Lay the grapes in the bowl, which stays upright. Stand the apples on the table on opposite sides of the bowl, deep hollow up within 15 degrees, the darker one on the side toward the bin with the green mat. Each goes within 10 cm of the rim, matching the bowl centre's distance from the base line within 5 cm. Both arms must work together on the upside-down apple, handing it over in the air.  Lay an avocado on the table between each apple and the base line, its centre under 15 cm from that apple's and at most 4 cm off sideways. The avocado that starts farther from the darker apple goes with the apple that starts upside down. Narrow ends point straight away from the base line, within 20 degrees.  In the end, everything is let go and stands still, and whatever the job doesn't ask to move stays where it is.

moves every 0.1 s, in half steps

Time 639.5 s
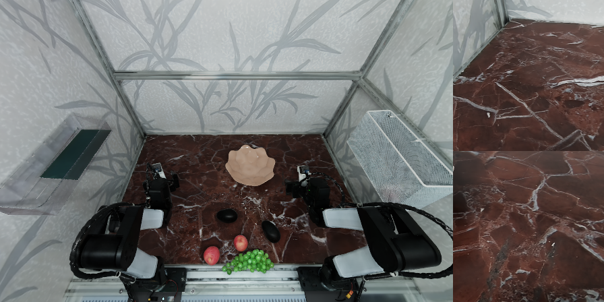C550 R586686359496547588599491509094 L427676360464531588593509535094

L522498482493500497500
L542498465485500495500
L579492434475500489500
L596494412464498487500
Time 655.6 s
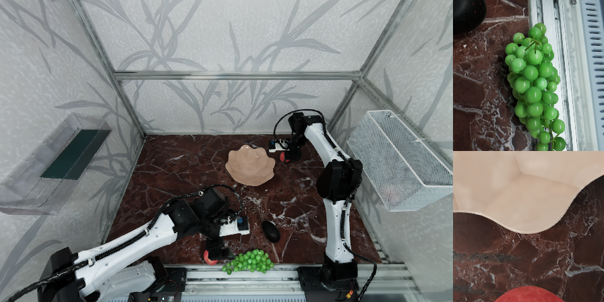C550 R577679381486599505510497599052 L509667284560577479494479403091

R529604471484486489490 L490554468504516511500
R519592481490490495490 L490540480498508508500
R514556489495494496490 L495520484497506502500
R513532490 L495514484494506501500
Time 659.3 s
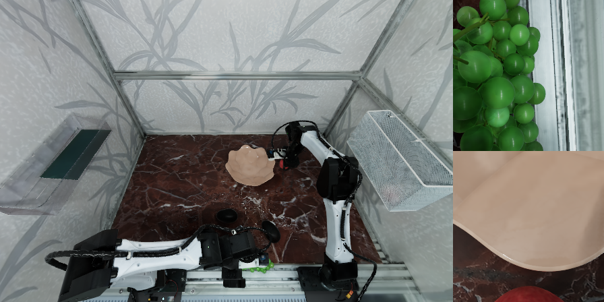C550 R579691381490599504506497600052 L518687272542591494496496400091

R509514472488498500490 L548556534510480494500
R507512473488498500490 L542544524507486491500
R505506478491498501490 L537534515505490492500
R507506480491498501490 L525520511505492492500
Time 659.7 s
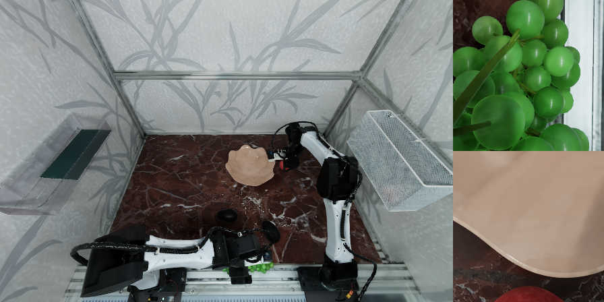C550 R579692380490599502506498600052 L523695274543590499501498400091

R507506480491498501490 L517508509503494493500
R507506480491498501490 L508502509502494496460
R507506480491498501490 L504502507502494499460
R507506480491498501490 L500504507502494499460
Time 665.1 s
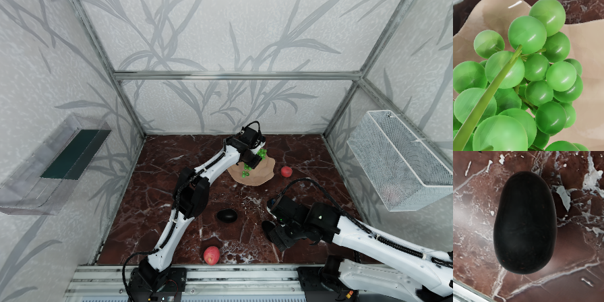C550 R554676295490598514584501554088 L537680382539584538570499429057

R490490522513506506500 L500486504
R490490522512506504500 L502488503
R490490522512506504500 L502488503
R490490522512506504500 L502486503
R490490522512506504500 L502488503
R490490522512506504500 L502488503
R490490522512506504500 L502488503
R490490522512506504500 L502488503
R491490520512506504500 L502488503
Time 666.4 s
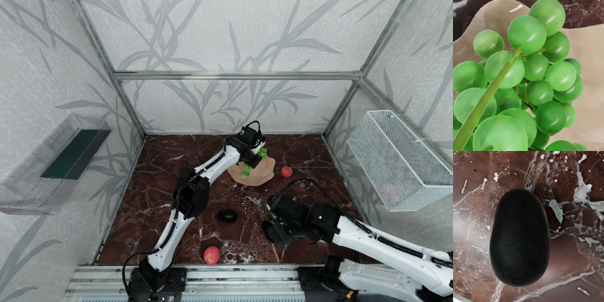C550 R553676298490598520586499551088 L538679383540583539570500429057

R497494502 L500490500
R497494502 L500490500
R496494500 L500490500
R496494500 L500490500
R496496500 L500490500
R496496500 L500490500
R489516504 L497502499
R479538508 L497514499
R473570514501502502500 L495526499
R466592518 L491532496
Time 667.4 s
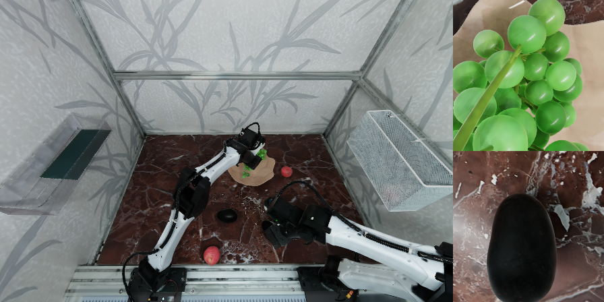C550 R552683299491598518586498550088 L538683383540583539570500429057

R467580522503502505500 L492516498
R466560525507500508500 L494500501
R469540526509500511500 L495488503502500496518
R476534522508500509500 L494488501502500499518
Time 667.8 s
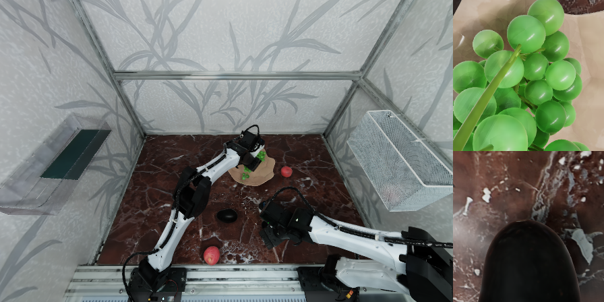C550 R549694301491598519587499550088 L538685383540583539570500429066

R485522514506500506500 L492490498500500500515
R490510511 L491494496
R492502507502498503460 L491500496
R498502504501498502460 L490502495
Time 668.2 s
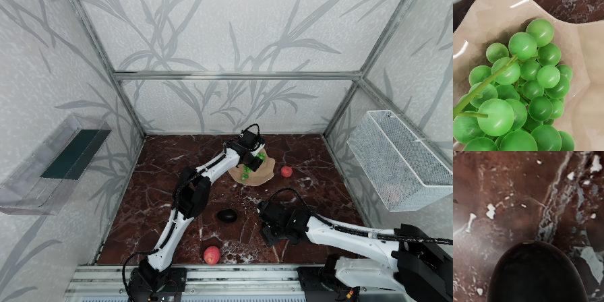C550 R547696302489597520587500550061 L538684383540582540570500429074

R498502501500498500469 L490500495
R500502500500498500484 L490502495
R500502500500498500485 L490502495
R500502500500498500485 L490502495
R500502500500498500485 L490502495
L482478485
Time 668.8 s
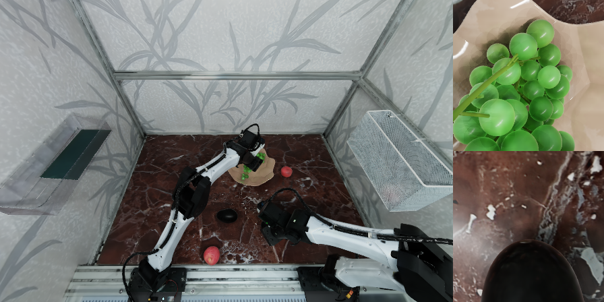C550 R547696302489597520587500550053 L538683383541582540570500429074

L471456475
L456432454
L447422439494500506500
R500474500 L438444404490496511500
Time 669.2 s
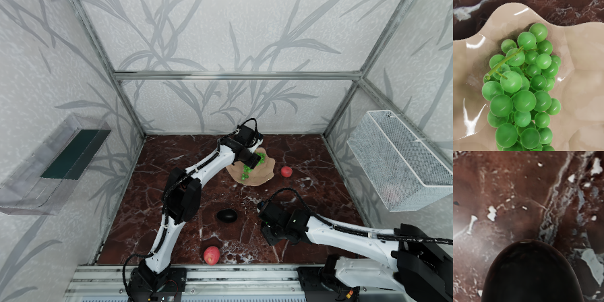C550 R547696302489597520587500550053 L533669378542581542571500429074

R500446500 L433474377486494515500
R517416525500506500490 L428512349479490520500
R531394551502514503490 L434526339478488522500
R565422585500526500490 L438532334478486522506
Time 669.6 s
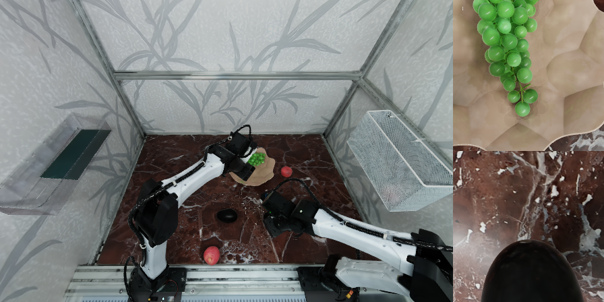C550 R550685309489597523590500543053 L522664356535585539573501432075

R586458597496530498490 L434530336479484524506
R597488607493530497490 L428530341479482524505
R591496613493528500490 L424528343479480527500
R581492624497528502490 L419532341479478527500
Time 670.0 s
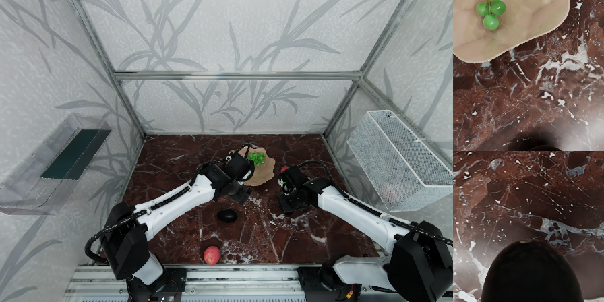C550 R568683328498598522598497519053 L514663331527590535577502436081

R578486633503528505490 L415534339478478530500
R565502624506524506490 L409536337477478532500
R557518610506522506490 L408532339478476534500
R528540570503512505490 L403534339478476534505
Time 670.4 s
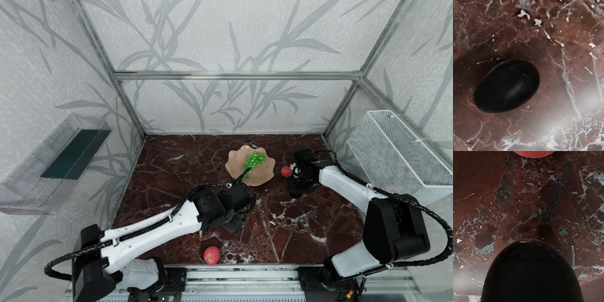C550 R582687346503598521600497501053 L505663305519594529580503440082

R504550542503502505490 L398534337479474536505
R487528522506496506490 L395540348480472537505
R487514513506496506490 L398546361483472538500
R489502509505496504490 L414566414488474535500
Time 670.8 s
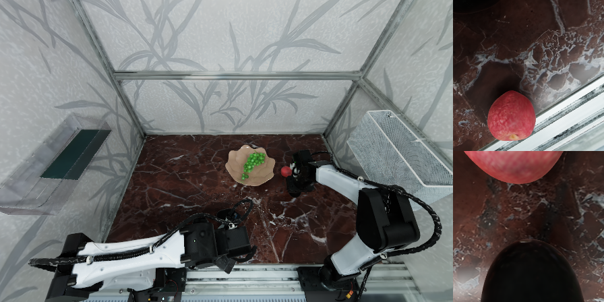C550 R583692349502597522600498500053 L496666280510597521582504443088

R490500506503498505490 L431578462494478529500
R489500502 L450562495498482524500
R490500499 L468538501500490516500
R490500499 L480518502501494513500
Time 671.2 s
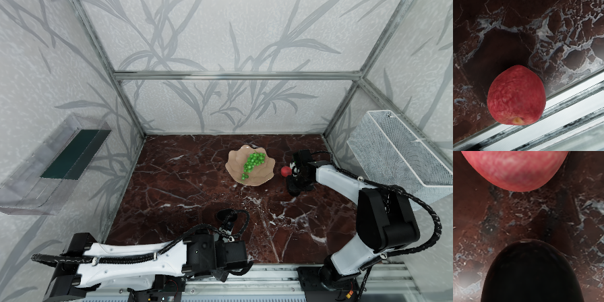C550 R583692350502597523600498500053 L492672277504598520586507449088

R490500499 L476516503502496515500
R490502499 L473518502500496516500
R490502499 L471518501501498518500
R490500499 L471518501501498518500
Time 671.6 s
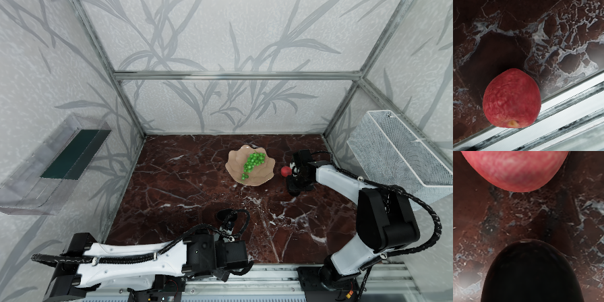C550 R583692350502597523600498500053 L493672277505598520586506450088

R490500499 L471518501501498518500
R491502496 L471518501501498518500
R491502496 L471518501500498519500
R489502497 L471518501500498519500
R490500499 L471518501500500519500
R490500499 L471518501500500519500
R490500499 L471518501501500518500
R490500499 L471518501500500519500
R490500499 L471518501500500519500
R490500499 L471518501500500519500
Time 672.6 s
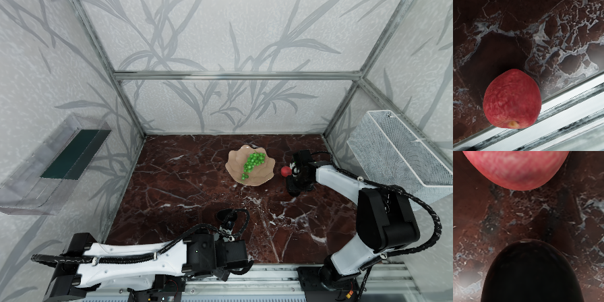C550 R583692350502597523600498500053 L493672277505598520587506450088

R490500499 L469518500500500519500
R493500500 L471518499500500519500
R496500500 L471516499501500518500
R496498500 L472516500501500518500
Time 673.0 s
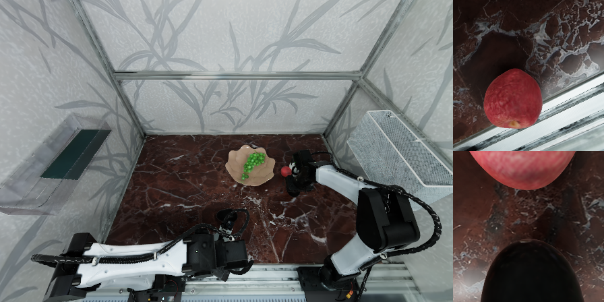C550 R582692350500597523600499500053 L492672277504598520587506450088

L472516500501500518500
L472516500501500518500
L472516500501500518500
L472516500501500518500
L477514500499500514500
L484508500501500509500
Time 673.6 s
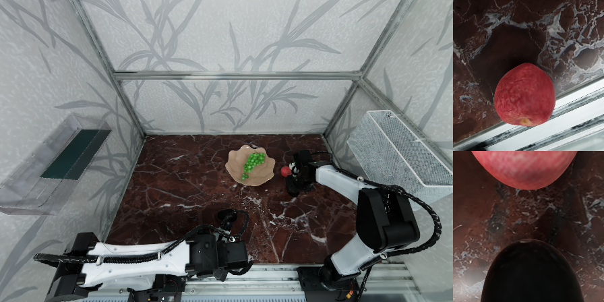C550 R582692350500597523600500500053 L490674277499598520586511450088

L493504500
L496502500
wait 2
L493524504
L491546508
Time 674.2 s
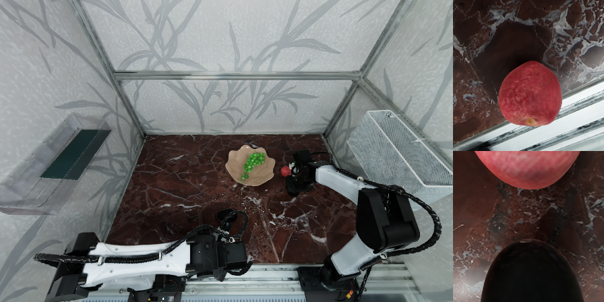C550 R582692349500597523600500501053 L488677277496598520586514450088

L490578515
L500594523
L513584522502502492500
L526568520501504490500
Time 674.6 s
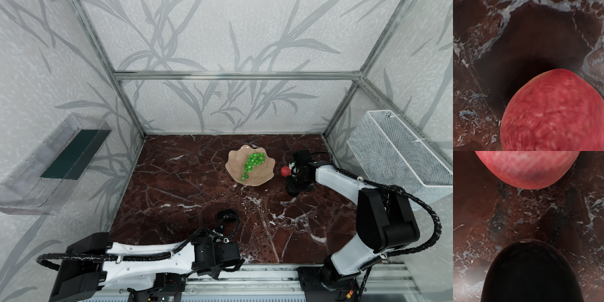C550 R582692349500597523600500501053 L483691279491598519586518452088

R500512500 L535546519503506486500
R500524500 L529538517502506487500
R500534500 L523522512503506489500
R501546497 L521510508502504492500
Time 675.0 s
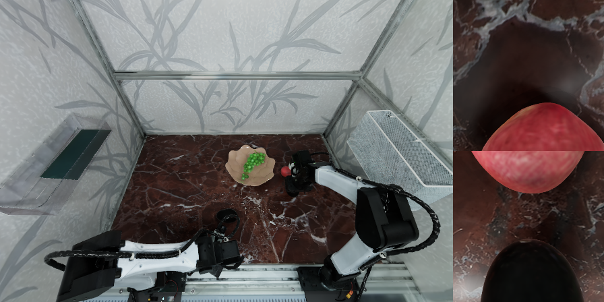C550 R582694350500597523600500501053 L484697281494598520586515452088

R501538497 L517502506500504493460
R500524500 L515502505501504495460
R499512503 L509500504501504497470
R500512500 L509500504501504497486
